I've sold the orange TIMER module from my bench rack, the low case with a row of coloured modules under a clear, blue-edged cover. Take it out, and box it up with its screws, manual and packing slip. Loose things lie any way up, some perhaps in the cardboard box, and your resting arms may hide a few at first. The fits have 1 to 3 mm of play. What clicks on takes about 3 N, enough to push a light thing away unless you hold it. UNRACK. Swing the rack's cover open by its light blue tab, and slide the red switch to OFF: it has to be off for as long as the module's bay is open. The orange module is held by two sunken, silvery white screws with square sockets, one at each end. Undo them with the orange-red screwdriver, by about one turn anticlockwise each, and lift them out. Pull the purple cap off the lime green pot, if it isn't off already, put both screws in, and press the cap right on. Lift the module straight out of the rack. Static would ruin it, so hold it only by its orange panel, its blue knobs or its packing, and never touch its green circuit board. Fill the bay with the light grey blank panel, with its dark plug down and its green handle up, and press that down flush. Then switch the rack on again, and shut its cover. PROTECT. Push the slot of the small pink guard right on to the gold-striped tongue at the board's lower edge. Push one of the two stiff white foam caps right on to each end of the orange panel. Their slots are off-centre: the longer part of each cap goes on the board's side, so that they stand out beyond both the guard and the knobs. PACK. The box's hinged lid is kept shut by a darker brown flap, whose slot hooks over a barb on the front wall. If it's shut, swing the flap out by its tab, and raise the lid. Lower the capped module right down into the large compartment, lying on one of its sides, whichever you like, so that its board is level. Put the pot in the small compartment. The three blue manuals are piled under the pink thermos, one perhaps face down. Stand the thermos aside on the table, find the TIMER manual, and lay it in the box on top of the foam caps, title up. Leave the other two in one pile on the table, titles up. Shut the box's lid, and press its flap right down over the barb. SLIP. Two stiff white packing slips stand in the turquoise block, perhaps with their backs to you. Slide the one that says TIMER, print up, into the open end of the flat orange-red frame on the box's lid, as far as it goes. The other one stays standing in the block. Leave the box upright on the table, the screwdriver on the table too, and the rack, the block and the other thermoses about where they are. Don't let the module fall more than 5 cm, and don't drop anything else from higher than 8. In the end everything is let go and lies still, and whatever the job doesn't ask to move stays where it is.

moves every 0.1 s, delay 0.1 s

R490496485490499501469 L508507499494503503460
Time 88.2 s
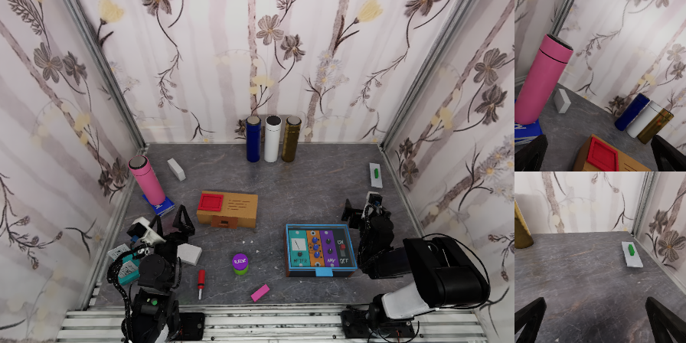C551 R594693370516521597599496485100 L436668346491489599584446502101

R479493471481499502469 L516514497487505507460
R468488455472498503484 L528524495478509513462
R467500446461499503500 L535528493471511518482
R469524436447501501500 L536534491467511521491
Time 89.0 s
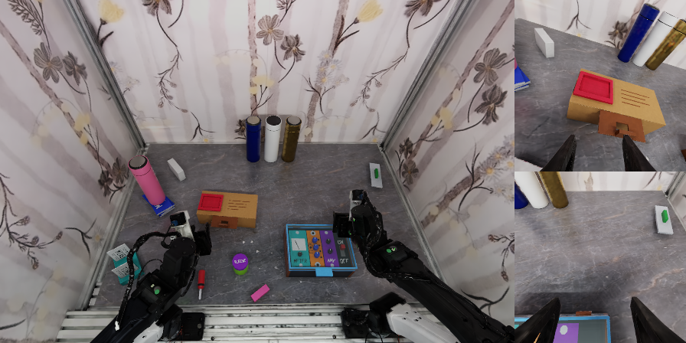C551 R568683349499566575600501501070 L460689342512547588597477499045

R479517407444505496500 L530533489468509521500
R484519411447506495500 L526526490473507518500
R485517414450505496500 L521521491477506514500
R482510423456505498500 L511509494486503507500
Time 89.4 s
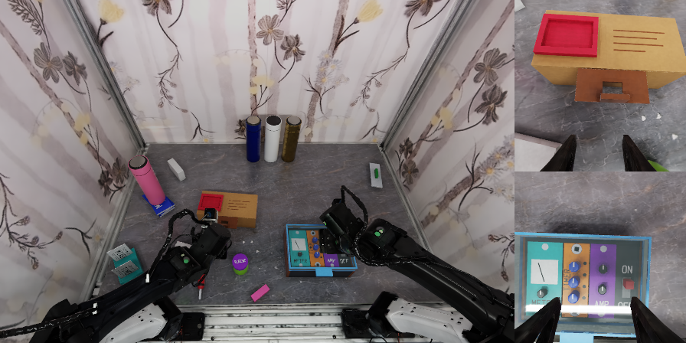C551 R557686328499592539600500503070 L469699340507573568600497493045

R480506431460504499500 L505502496493501503500
R490503451472504499500 L501497497
R498500469482504499500 L501495499
R504497483491503499500 L502494500
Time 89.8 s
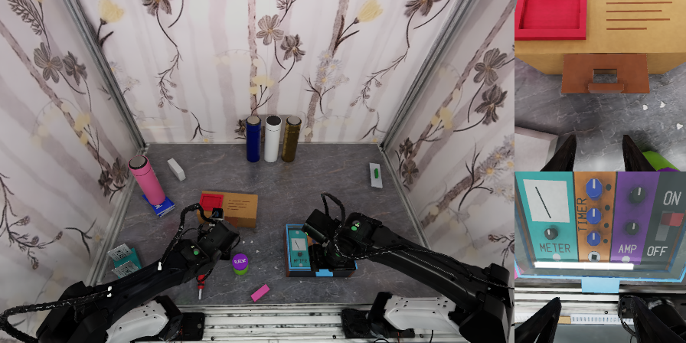C551 R550689312499600505600501503070 L470702338505579561600501491045

R504496490494502498500 L503494501
R504496493496502498500 L503494501
R504495495497501498500 L502496501
R504497496
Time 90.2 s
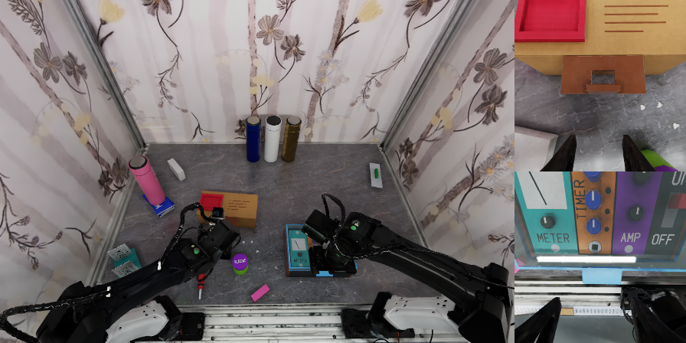C551 R550689309499600500600501500070 L471701338505579561600500491045

R503498497
R502500498
hold
hold
